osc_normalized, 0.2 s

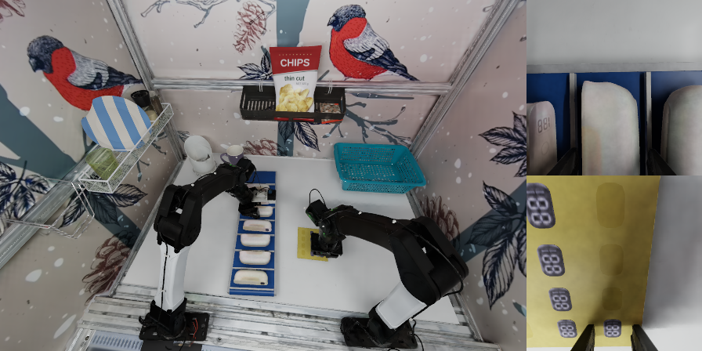R 231 -176 16, -1 0 -100, -12 -99 0, 26. L 389 68 57, -3 -41 -91, -100 4 2, 52. Camera -102 9 802, 68 4 -73, 3 -100 -3

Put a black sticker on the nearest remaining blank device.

[0.000, 0.000, 0.000, 0.000, 0.000, 0.005, 0.43, 0.001, 0.000, 0.001, 0.002, 0.004, 0.000, -0.16]
